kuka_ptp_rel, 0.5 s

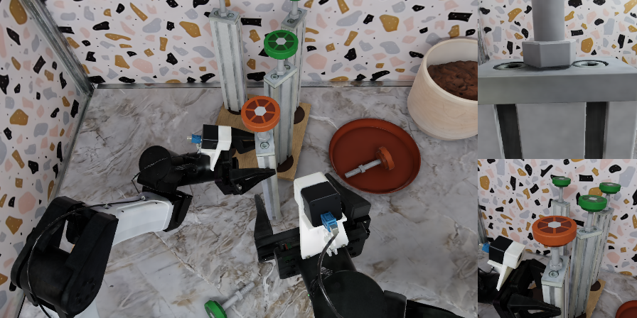R joints 75 65 67 -13 55 8, 215 -34 405, 94 32 -11, 32 -95 2, 86. L joints -22 111 55 80 62 -18, 358 8 266, 8 -98 19, -99 -10 -5, 61. Camera 0 -10 853, 51 10 -85, 6 -100 -8

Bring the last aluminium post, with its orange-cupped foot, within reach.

R: GRIP(88.0)
L: PTP_REL {A1 0.04, A2 0.68, A3 -0.97, A4 -3.82, A5 1.02, A6 0.28}
L: GRIP(20.2)
